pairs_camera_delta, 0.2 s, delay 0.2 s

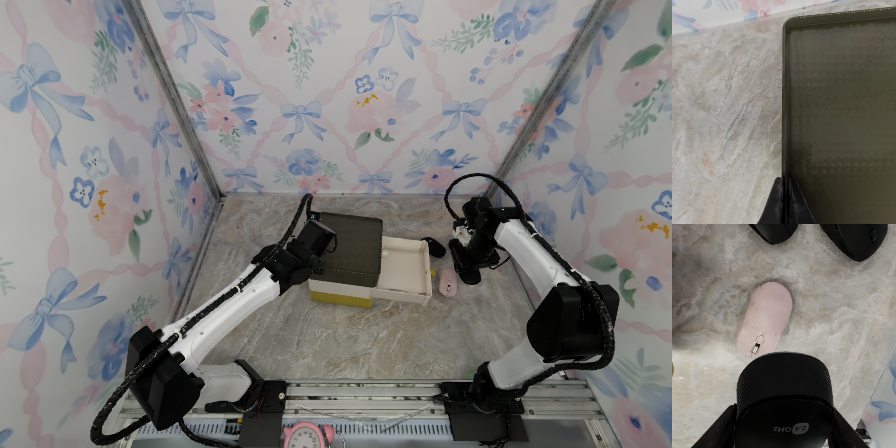R 390 127 820, 12 57 82, 98 -21 0, 60. L -73 78 758, 1 -7 100, 98 19 1, 5. Camera 859, 1 -64 -77

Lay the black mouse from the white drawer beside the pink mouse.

R: position x=+76 y=+23 z=+81 rotation rx=+2.8 ry=-16.0 rz=-15.4 grip=-4 | L: position x=+0 y=+0 z=+0 rotation rx=+0.0 ry=-0.1 rz=+0.1 grip=-5
